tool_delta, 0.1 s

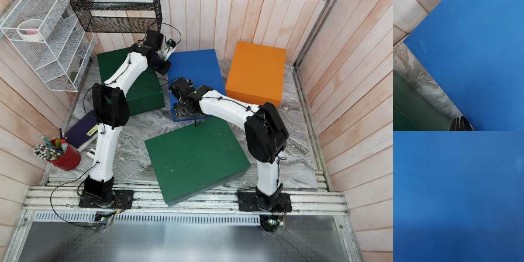R -23 757 522, -7 88 47, 98 -1 17, 91. L -153 743 770, 16 81 57, 80 23 -55, 0. Camera 860, 0 87 49, 100 0 0

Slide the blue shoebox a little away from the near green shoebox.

R521505510494504509500 L524491519499519504500
